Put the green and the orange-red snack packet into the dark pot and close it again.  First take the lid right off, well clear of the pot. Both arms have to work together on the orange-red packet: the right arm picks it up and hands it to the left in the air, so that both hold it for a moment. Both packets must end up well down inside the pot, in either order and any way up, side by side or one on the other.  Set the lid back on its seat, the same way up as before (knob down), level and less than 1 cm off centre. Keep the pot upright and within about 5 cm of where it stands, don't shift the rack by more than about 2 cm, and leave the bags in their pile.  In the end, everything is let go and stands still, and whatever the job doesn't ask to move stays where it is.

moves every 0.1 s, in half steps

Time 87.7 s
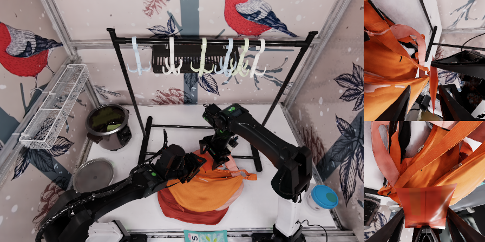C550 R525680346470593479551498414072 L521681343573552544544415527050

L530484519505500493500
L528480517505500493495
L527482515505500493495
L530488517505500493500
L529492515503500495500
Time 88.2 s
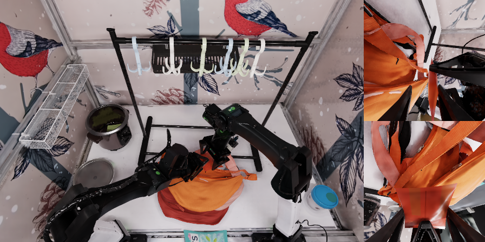C550 R526680346470593479551498414072 L523682345574551544544414527045

L530490517503500495500
L525484513505500495500
L521484512505502495500
L516484509503502495500
L516486507503502495500
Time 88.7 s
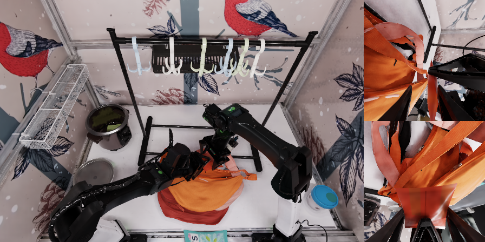C550 R526680346470593479551498414072 L525682346574551545543414526045

L516486507
L516486507
L513488506
L509490502
L506496499
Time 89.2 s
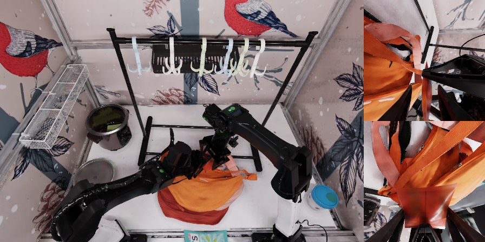C550 R526680346470593479551498414072 L526680347574549546542413525045

hold
hold
hold
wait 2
L498500500500500500495
L498500500500500500495
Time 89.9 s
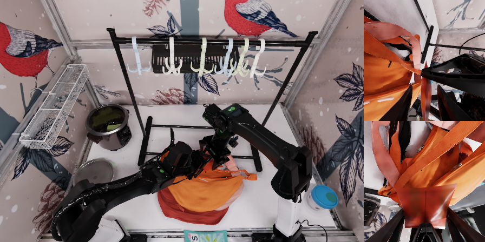C550 R526680346470593479551498414072 L527680347575549545542413525042

L498500500500500500490
L500500500500500500490
L500500500500500500490
L500500500500500500490
L498500500500500500490
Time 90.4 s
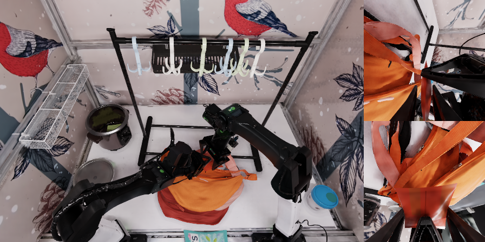C550 R526680346470593479551498414072 L527680347575549545542413525023

L500500500500500500490
L500500500500500500490
L498502500500500500491
L498502498498500500493
L498504498498500500494
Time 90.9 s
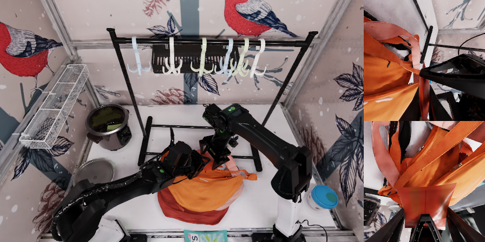C550 R526680346470593479551498414072 L527680347575548546541412525010

L498504498500500502495
L498504498500500502495
L498504498500500502495
L498504498500500502495
L498504498500500502505
L498504498
L498504498
